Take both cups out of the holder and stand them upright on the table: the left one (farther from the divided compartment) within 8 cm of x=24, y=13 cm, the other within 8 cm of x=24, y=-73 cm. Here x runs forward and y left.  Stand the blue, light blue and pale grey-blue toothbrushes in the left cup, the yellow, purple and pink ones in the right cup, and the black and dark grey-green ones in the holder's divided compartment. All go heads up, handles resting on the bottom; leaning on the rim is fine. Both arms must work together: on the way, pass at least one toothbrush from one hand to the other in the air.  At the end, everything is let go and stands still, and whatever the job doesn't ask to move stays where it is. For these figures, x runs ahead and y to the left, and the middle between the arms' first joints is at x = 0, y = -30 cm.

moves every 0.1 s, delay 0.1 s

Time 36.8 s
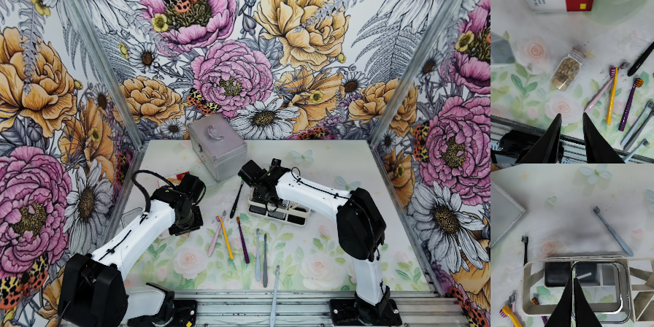C550 R525695377518585550595498469005 L455696343494598520595500531030

R500481500 L533507495493497497500
R500477500 L541509493491498497500
R500471500 L544511491490498496500
R499467501 L543512490490497496500
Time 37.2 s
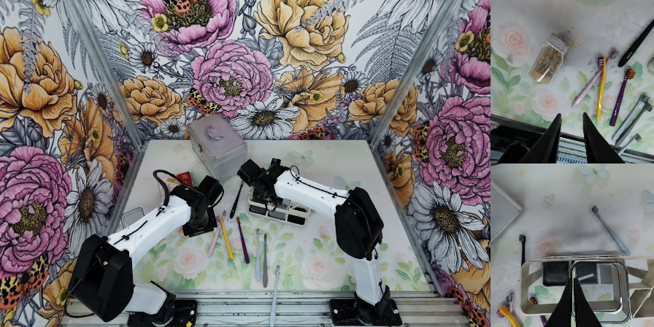C550 R525695377520585548595496469005 L466698342495599515595501530030

R499465502503500502496 L542511489489496496500
R500464501503500502496 L543511489489496496500
R501462500503500502496 L543511488489497496500
R501465500503499502496 L535510489490497497500
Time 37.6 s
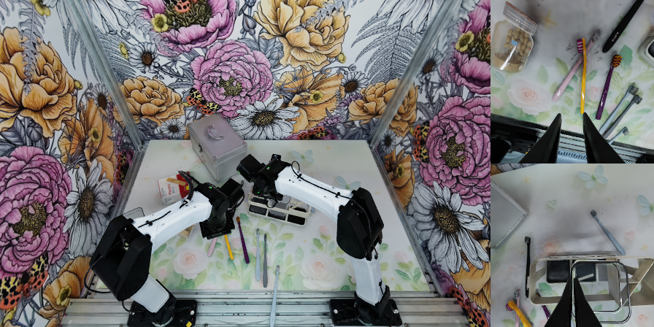C550 R525689377519585548595496469005 L480701340497600507596501530030

R503461499504499503496 L520507491492497498500
R504457498504499504496 L508503494494497498500
R504448497506500506496 L502502495495497499500
R504441497508499508495 L501502495496498499500
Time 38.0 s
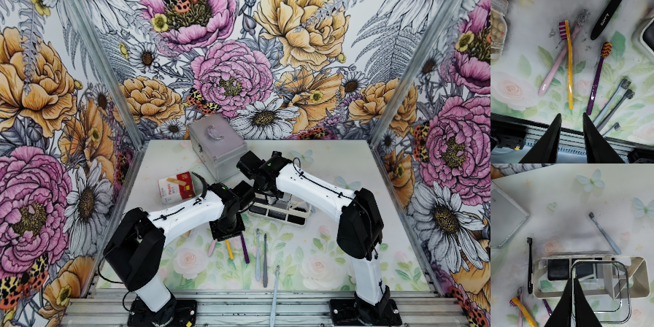C550 R525685377520585548595496469005 L486703338499600503595500531030

R505437495510499509495 L501501496496499500500
R507433494510499510495 L501501496496499500500
R506434495510499510495 L500501497496499500500
R506438496510499509495 L500502497
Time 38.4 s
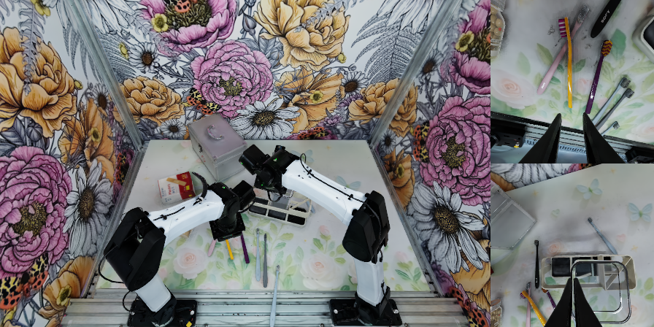C550 R526676376516584551595501469005 L487703338500600501595500531030

R505447495508499507495 L499502498
R505453495506499506495
R505456496506499505495
R505458497506499505495
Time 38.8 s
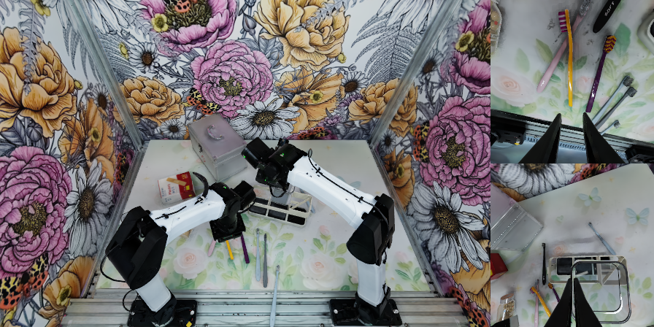C550 R526668376513583554595505469005 L487703337500600499595501532030

R514462495504500504495
R522464494504501503495
R535466492503501503495
R546465491503502503495
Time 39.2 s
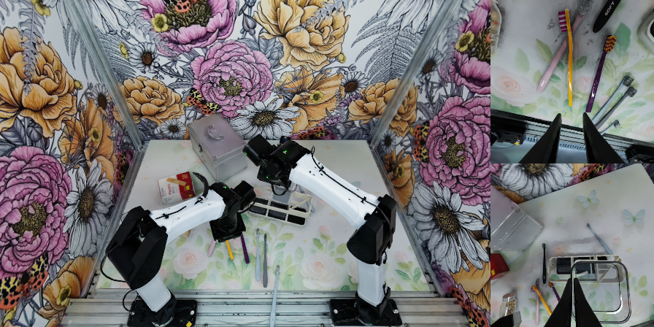C550 R528666376514583554595505468005 L487703337500600499595501532030

R547467490503501503495
R545469490504500502495
R544475490503499502495
R545477491503499502495
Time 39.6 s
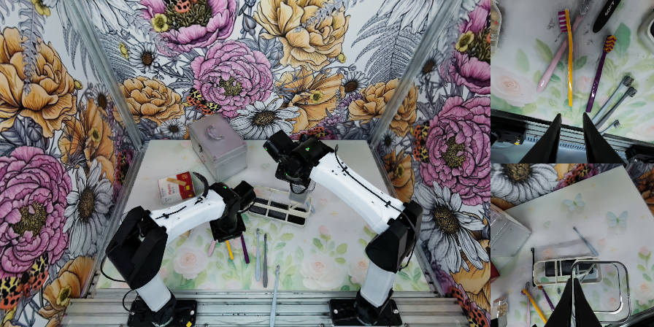C550 R543663373518584551593503463005 L487703337500600499595501532030

R532476495504499503495
R530476495505499503495
R532480494505498503495
R541484492504499502495
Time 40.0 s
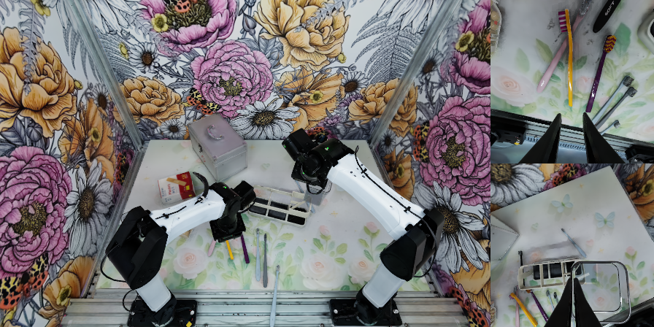C550 R554663372521585549592500461005 L487703337500600499595501532030

R532479495505499503495
R529481496506498503495
R529487496506497503495
R536494493505498502495
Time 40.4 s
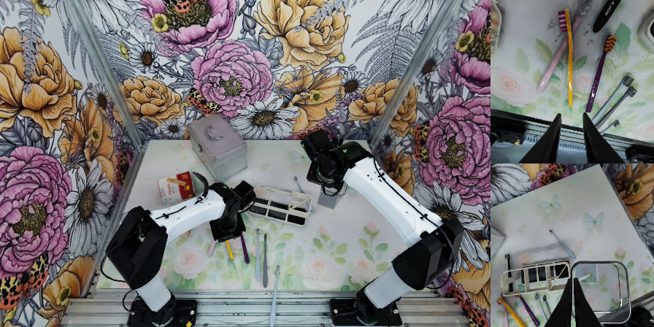C550 R566665370523586546591498458005 L487703337500600499595501532030

R528487496507498503495
R524488498508497503495
R525492498508496503495
R532498496507497502495
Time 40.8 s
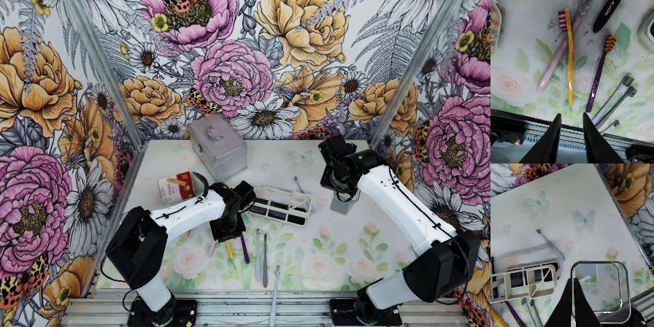C550 R577669367524587543590497457005 L487703337500600499595501532030

R524492499508497502495
R521491501509496502495
R523494502510495502495
R530500499509496502495
